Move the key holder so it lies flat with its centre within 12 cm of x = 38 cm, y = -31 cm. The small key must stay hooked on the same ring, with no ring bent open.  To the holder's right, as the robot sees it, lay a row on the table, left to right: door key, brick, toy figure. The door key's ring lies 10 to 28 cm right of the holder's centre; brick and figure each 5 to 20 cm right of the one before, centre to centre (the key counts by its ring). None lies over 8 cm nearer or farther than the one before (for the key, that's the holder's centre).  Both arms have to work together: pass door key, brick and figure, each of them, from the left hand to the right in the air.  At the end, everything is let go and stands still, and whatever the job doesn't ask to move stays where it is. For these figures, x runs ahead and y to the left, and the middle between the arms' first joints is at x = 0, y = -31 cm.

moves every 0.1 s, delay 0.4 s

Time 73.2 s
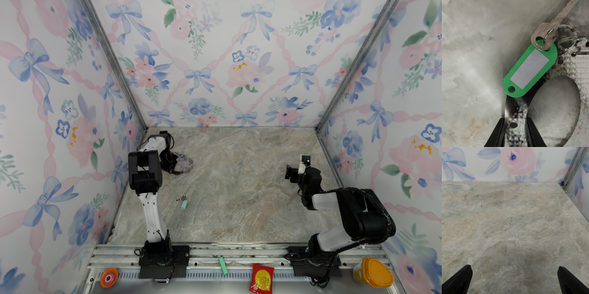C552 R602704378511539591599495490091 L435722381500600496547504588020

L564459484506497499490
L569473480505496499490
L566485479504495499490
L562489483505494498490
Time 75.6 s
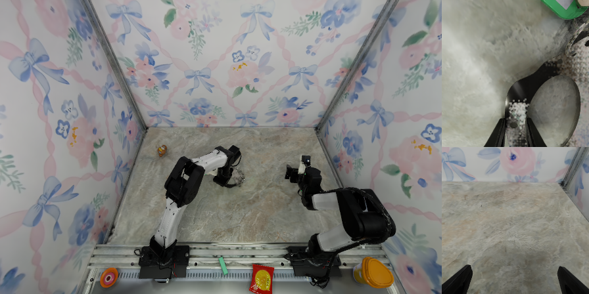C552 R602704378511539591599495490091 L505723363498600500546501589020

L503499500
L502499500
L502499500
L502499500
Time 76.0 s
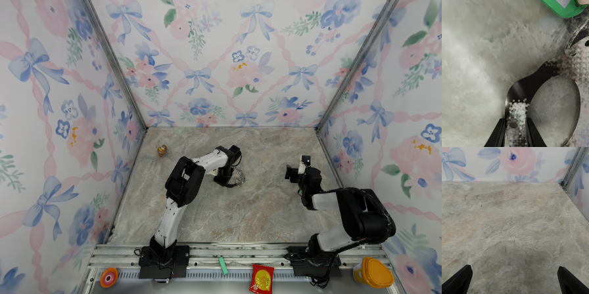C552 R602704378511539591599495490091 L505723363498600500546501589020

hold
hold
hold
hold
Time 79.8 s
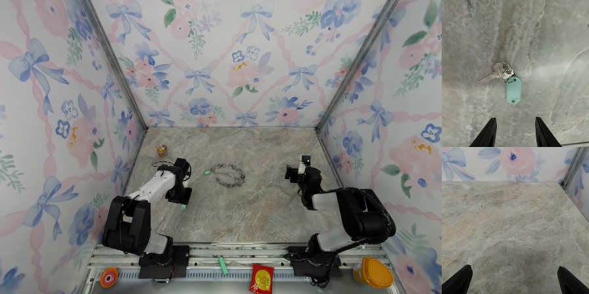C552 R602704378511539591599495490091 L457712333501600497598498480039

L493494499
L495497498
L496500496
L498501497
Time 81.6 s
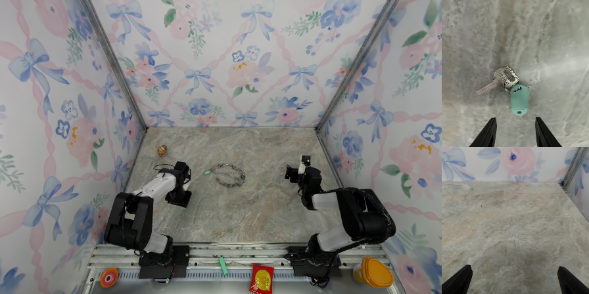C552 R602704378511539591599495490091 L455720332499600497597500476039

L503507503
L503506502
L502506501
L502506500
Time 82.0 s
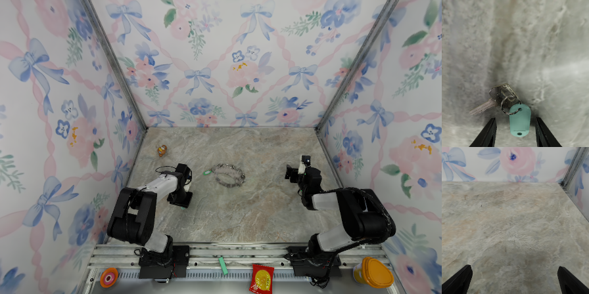C552 R602704378511539591599495490091 L456723334500600500597500477039

L502505499
L502505499
L502505498
L502505498
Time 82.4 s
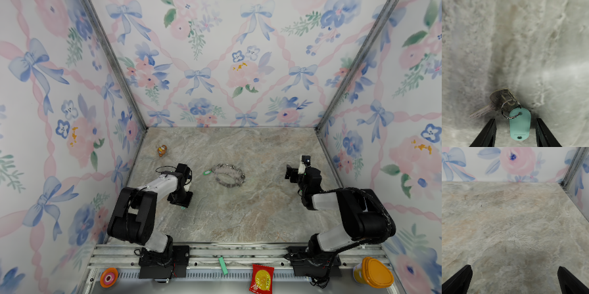C552 R602704378511539591599495490091 L456723335500600501597500477039

L502505498
L502505498
L502505498
L502505498
L502503498498500500460
L502501498498500500460
L500501499498500501482
L501501499499500500482
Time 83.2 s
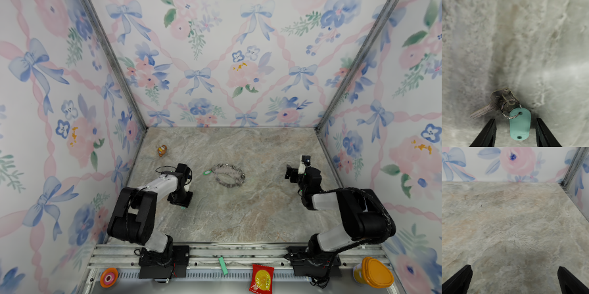C552 R602704378511539591599495490091 L456723335500600501597500477039

L501501499499500500482
hold
hold
hold
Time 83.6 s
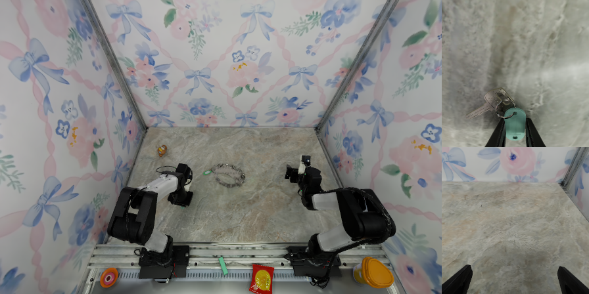C552 R602704378511539591599495490091 L456723335500600501597501477019

R480496493501498499460 L501489499
R460493485503496498460 L501477499
R439489476505494497473 L504460502
R434484472506495496493 L508445505
R436482472507498496500 L517438508501499499490
R440482473507500496500 L523438507499497498490
R443485472507502496500 L534451512497492496490
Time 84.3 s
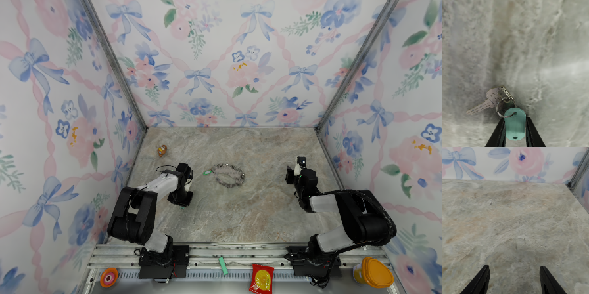C552 R589703374505538592600493498049 L457720335499600499597501477019

R444483474507503496500 L543463516495487495490
R441480477508503497500 L552478522494483493490
R441481477508502497500 L558483526495481491490
R441483476507502496500 L560483531496479489490
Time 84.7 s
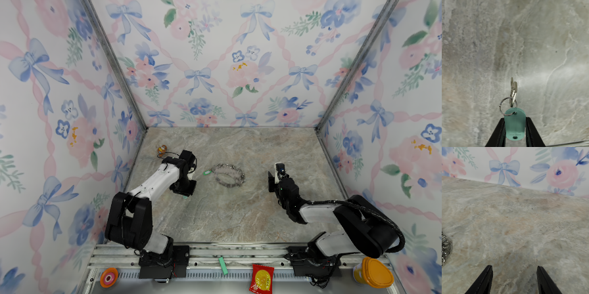C552 R563699364494532595599488511047 L464700342501600505597500477019

R440484476507502495500 L561482534497478489490
R440484480506502496500 L560482533498478489490
R442486484506502496500 L557483531497479489490
R451491497504503496500 L544486521497483491490
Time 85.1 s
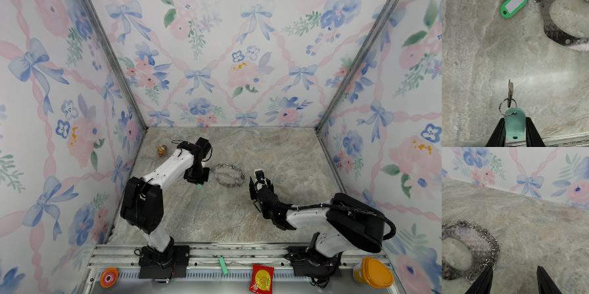C552 R539693355487525596597484517047 L483695352507600502599493490019

R458495508503503496500 L531489515497486493490
R472500521501504496500 L515493504497491496490
R482503527501503496500 L506494500497494498490
R491505529500503496500 L502495498498497498490
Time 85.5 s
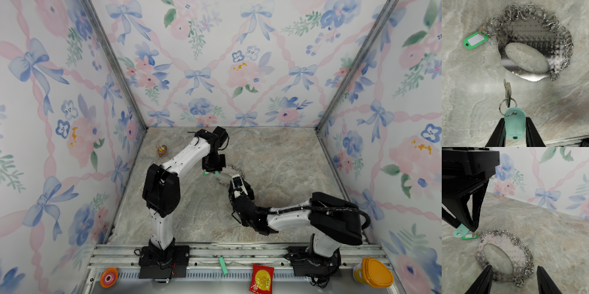C552 R516688349483519597596482520046 L502691365517598505598483508019

R496506531500502496500 L502496499
R496503522 L502496500
R495501515 L502496500
R495499508 L502496501
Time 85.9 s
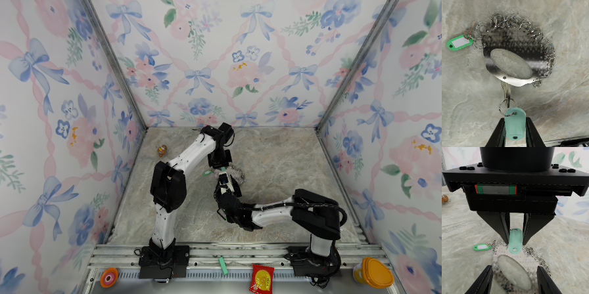C552 R508688356487518597596479517046 L505690366518598504597481516019

R495498505 L501497501
R496498504
R497499504
R497499503
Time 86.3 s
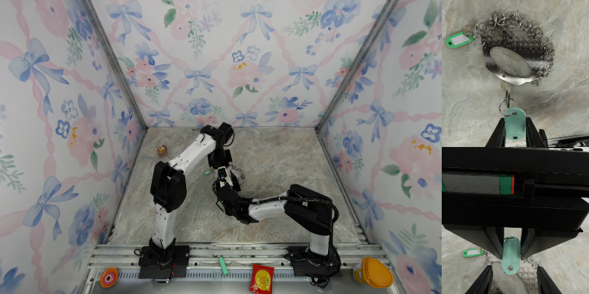C552 R508690361488519597596477517046 L505689366519598504597480517019

R499499502
hold
hold
hold
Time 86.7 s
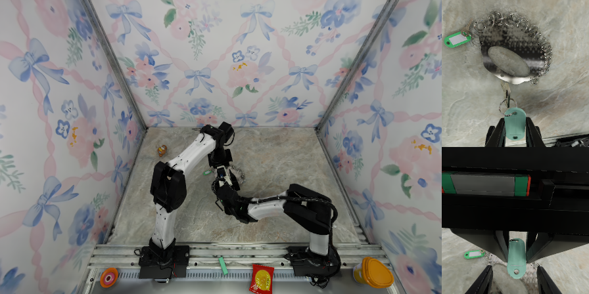C552 R507690362487519597596477517046 L506689366520598503596480517019

R501500500500500501460
R502499501500500501460
R502499501500500501475
R501500500500499500483
R501500500500499501483
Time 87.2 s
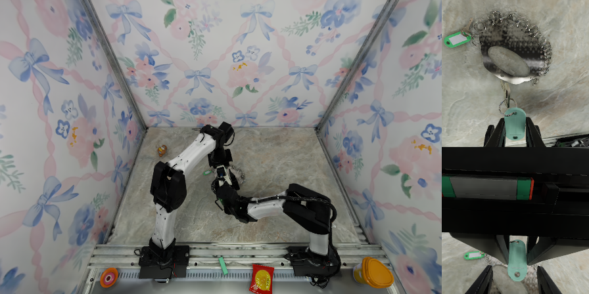C552 R507689362487518597596477517025 L506689366520598503596480517019

R502500500500499501483
hold
hold
hold
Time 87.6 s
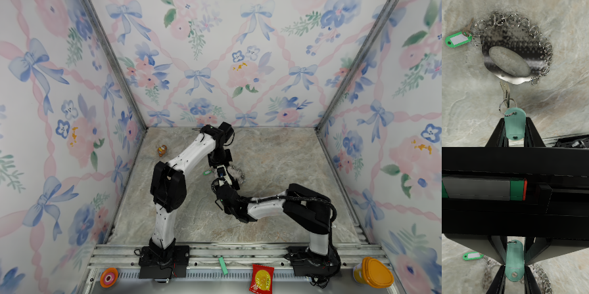C552 R507689362488518598596477516018 L505689366520598503597480517019

hold
hold
hold
hold
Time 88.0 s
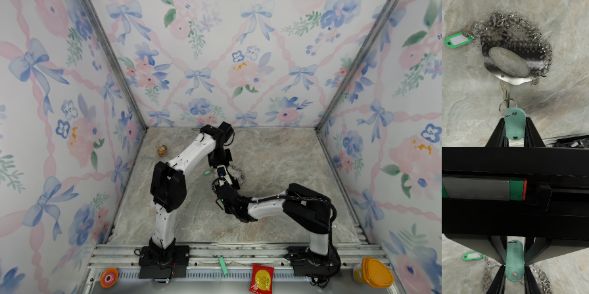C552 R507689363487518598596477517018 L505689366520598504596480517019

hold
L500498500500501500522
L499497501500501500522
R500499497 L496487505500501501519
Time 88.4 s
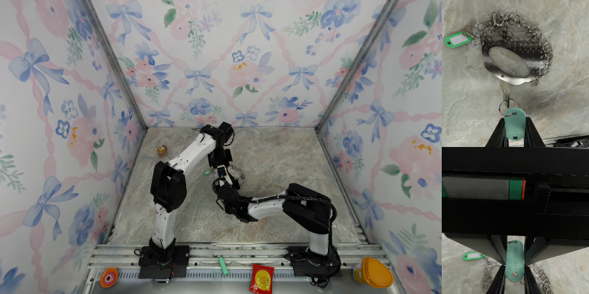C552 R507690363487518597596477517018 L505689366520598504596480518019

R500497496 L493479508
R507498490499501500490 L491478508
R514499485498502500490 L487483504498500503500
R533504489494504503490 L478495487496505507500
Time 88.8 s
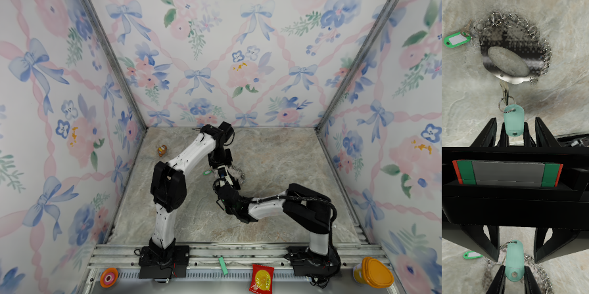C552 R507690362486518597596478518018 L506687366521598504597479516039

R548507495490505506490 L472503474496511511500
R563512505486507508490 L462508457497519516500
R570516514484508510490 L454500448500524517500
R566523515484506509490 L462493442504522515500
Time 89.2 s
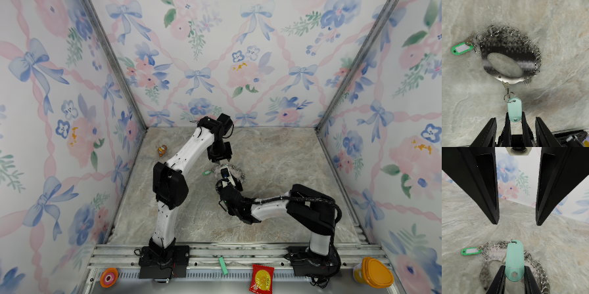C552 R512691360487521597596480517018 L505680369521598506597478513039

R559531511484503508490 L474493439506518512500
R545540507488500505490 L494499433505509509500
R534543505491498503490 L507506432504501506500
R524544504496496502490 L516508432505493503500
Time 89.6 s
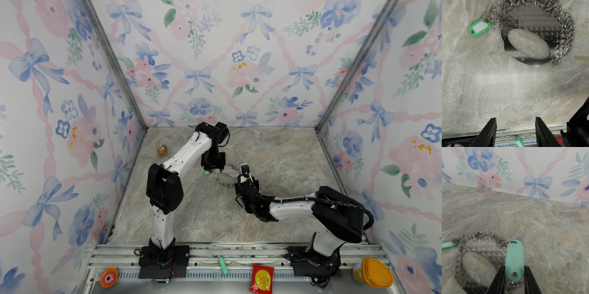C552 R536692363494532595599493509018 L493684354507600496600492495039

R520542506499496502490 L518509433505488501500
R516537507502496502490 L519507433505484500500
R513528509504496502490 L520507434505482500500
R506515509506496502490 L518512434505479500500
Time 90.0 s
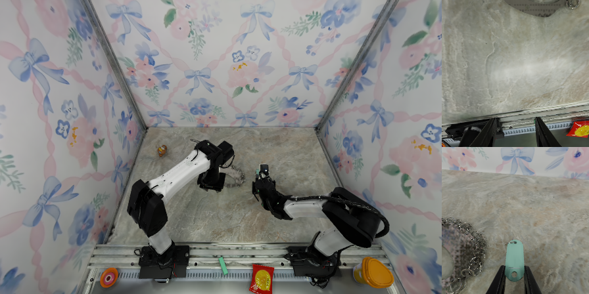C552 R553706364496544590600498505018 L495685329499600495598500481039

R503507509507496502490 L515516435505477500500
R499501508506496501490 L509525438504471500500
R499500506505497500490 L507531442505468499500
R498499505504497499490 L504536448505466498500
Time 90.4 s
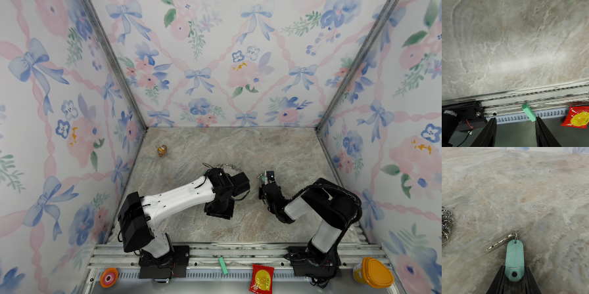C552 R561721364496547588600498505018 L503688303499600496599500484039

R498501503502497498490 L505538453505466497500
R498502502501498497490 L507531470504471496500
R499503502501498497490 L507525484504477496500
R499503501501499497490 L506515497504483497500
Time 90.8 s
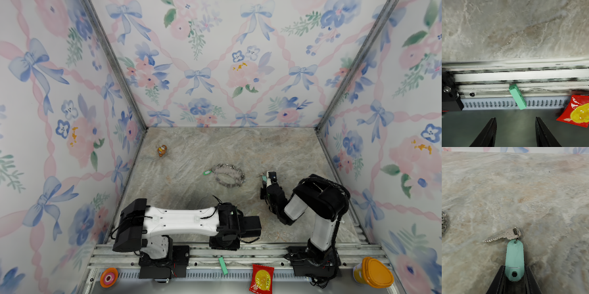C552 R562721366493543590600502507018 L504698280496600497600504501039

R499503501501499497490 L503509502504488498500
R500503501500499497490 L500505504504492500500
L497505505504494501500
L496505505504496502500
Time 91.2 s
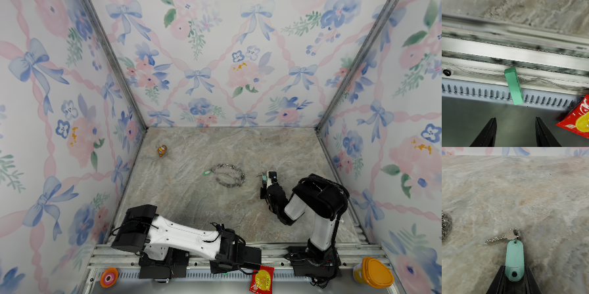C552 R561721366492542590600502508018 L506706271499600497598501520039

L496504505504496502500
L495504504503497502500
L496503503
L497502502
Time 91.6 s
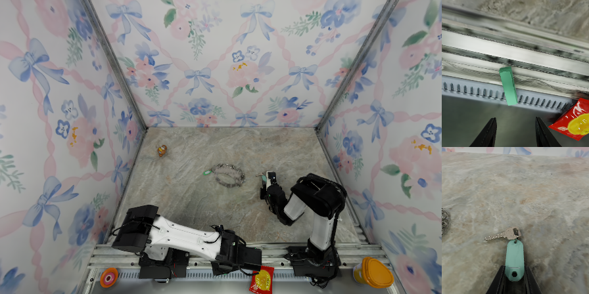C552 R562722366492542590600499509018 L507706271501600498597500524039

hold
hold
hold
hold
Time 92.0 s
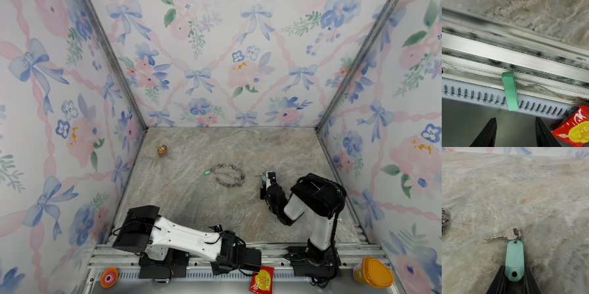C552 R561722366492542590600499509018 L506708272500600500596500527039

hold
R500500500500500500528 L496510501
R500500499500500500528 L493520502
R500494497500500500522 L492529503
R500488494 L498531503
R498475489 L505527501499500496500
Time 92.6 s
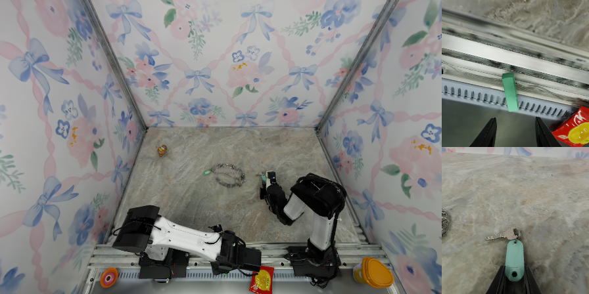C552 R561721366492542590600499509022 L506708272499600500596501527039

R497464484 L510523500499500495500
R493461479 L512515500499500495500
R491467476496501497500 L511510500499500495500
R494482479493502495500 L509510500499500496500
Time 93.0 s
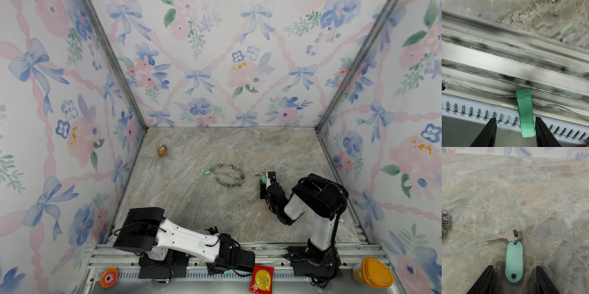C552 R561718366492541591600500509044 L500718272495600501596505527039

R497491484493503495500 L509510500499500496500
R503501489493503495500 L509510500499500496500
R505506492495503496500 L509510500499500496500
R504504494497502497500 L509510500499500496500
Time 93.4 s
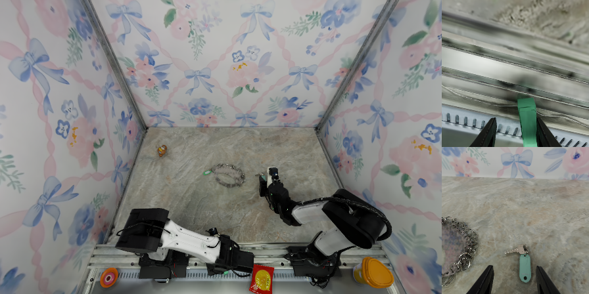C552 R556701362489537592599503511044 L501720272496600501596504527039

R501500496 L509510500499500496500
R500498497 L509510500499500497500
R499497498 L509510500499500497500
R499496498 L509510500499500497500
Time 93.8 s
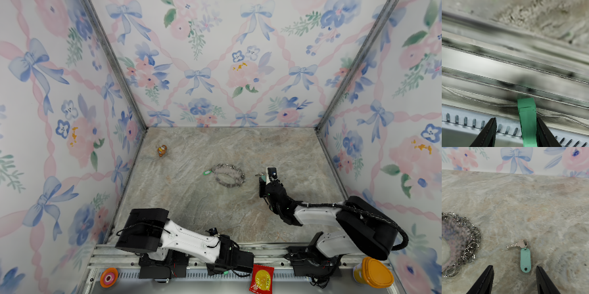C552 R557702360492542590600499509044 L501720272496600501596504527039

R499495499 L509510500499500497500
R499496500 L509510500499500497500
R500498501 L509510500499500497500
L508510500499500497500
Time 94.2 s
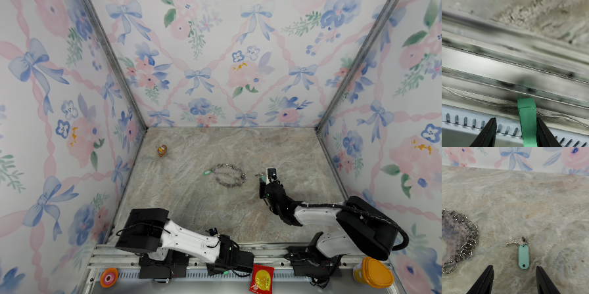C552 R557703359493543590600498508044 L501720272496600501596504527039

L509510500499500497500
L508510500499500497500
L509510500499500497460
L508510500499500497460
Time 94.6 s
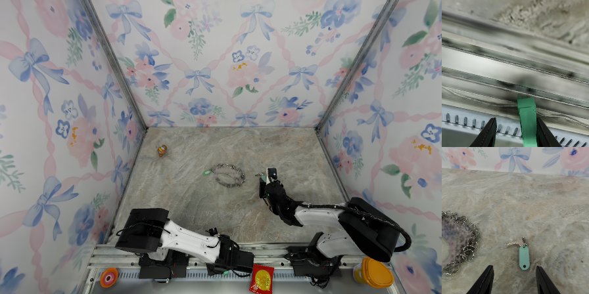C552 R557702359493542590600499508044 L501720272496600501596504527039

L502509499498500500483
L499510498
L499510498
L498510498
L498510498
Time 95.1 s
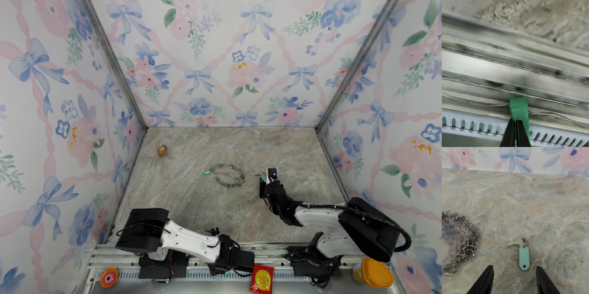C552 R557702359493542590600499508044 L504720273501600502596499528000

L498510498
L499510498
L499510498
L499510498
L499510498
L499510498
L499510498
L499510498
L499510498
L499510498
L499510498
L498510498
L499500498
L500490498
L500480498
L501470498
L502470498
L500473498
L497482499
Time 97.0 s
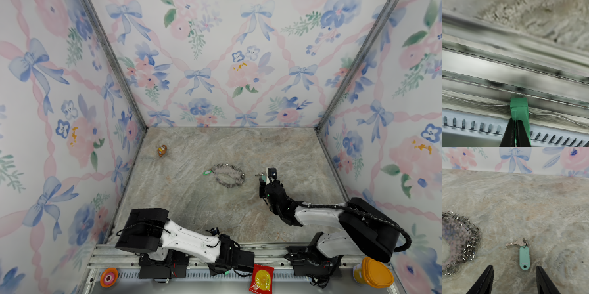C552 R557702359493542590600499508044 L503719273499600502596500527000

L497488498
L499491498
L501491498
L503491498498500498500
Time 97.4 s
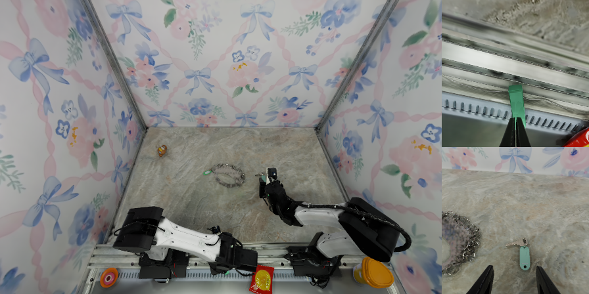C552 R557702359493542590600499508044 L504713273499600502596500527000

L503491498498500497500
L503492498498500497500
L502495499
L501498499
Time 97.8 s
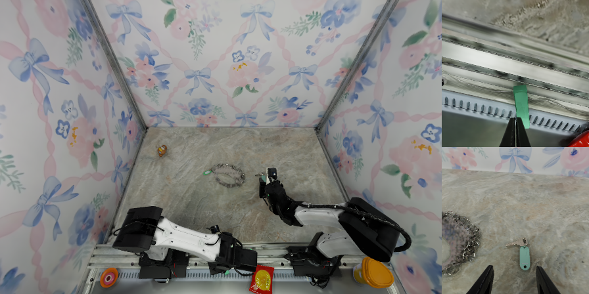C552 R557702359493542590600499508044 L503713273497600502596502527000

hold
hold
hold
L502504501500501500540
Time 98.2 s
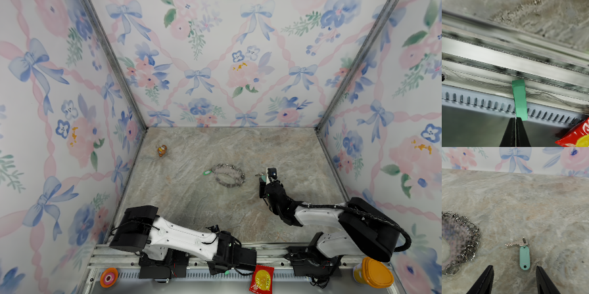C552 R557702359493542590600499508044 L504710272500600500596500528000

L503507501500501500540
L504513501500501500533
L505519500500500500509
L503526500500500501505
L501530500
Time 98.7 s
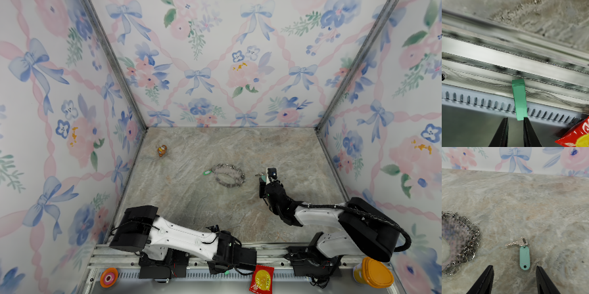C552 R557702359493542590600499508044 L504710272500600500596500527039

L501529500
L501526500
L502520500
L502516500
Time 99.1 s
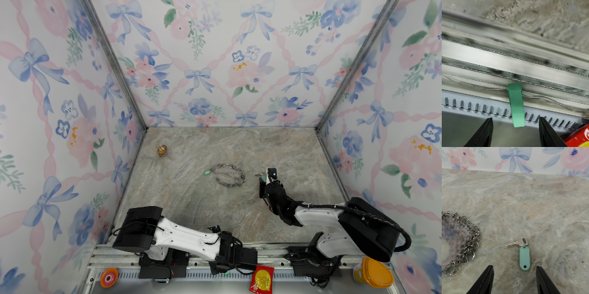C552 R557702359493542590600499508044 L504715272499600500596501527047

L501512500
L499510500
L498509500
L497509501
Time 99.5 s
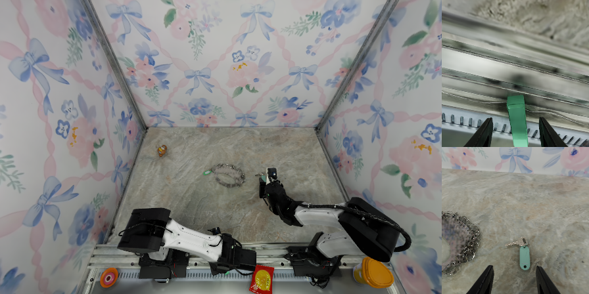C552 R557702359493542590600499508044 L505720272500600500596500528047

L496509501
L496509501
L497507500
L499504500
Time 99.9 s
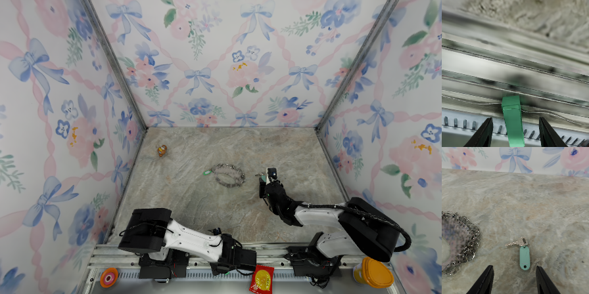C552 R557702359493542590600499508044 L506720272501600499596499528047

hold
hold
hold
hold
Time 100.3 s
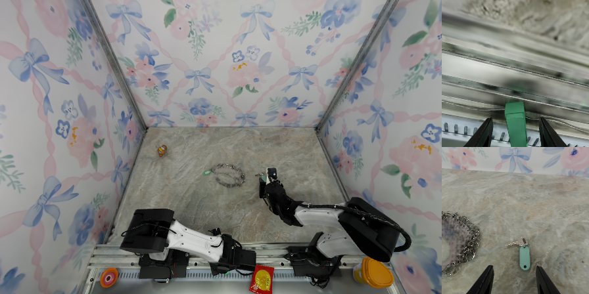C552 R557702359493542590600499508044 L505722272500600500596501527047

L499500500501500500460
L499500500501500500460
L499500500501500500472
L500500501501500500484
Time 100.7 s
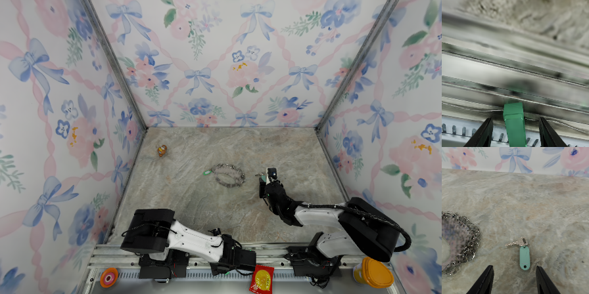C552 R557702359493542590600499508044 L505722272500600500596500527047

L500500501501500500484
L500500501501500500484
hold
hold
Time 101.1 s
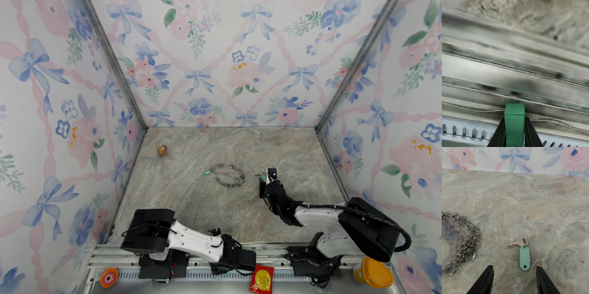C552 R557702359493542590600499508044 L505722272500600500596500527016

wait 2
L500487502
L500474502
L500456508
L501441513499501499490
L495437530499507499490
L485440544499513502490
L477451556499521504490
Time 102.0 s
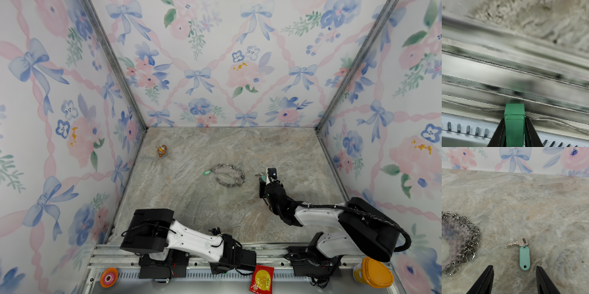C552 R557702359493542590600499508044 L505718273499600501596501527016

L475457561499527504490
L480468564499525501490
L487475566499522498490
R482493493503499498500 L497482568499516495490
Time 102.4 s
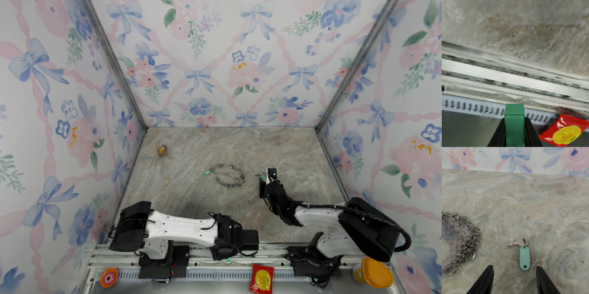C552 R557702359493542590600499508044 L506700287503600502597497525016

R463487486505497495500 L505488570499511493490
R444478480509496493500 L511492571499507492490
R438470479511498492500 L514492572499505490490
R441468479513501491500 L518490575501504488490
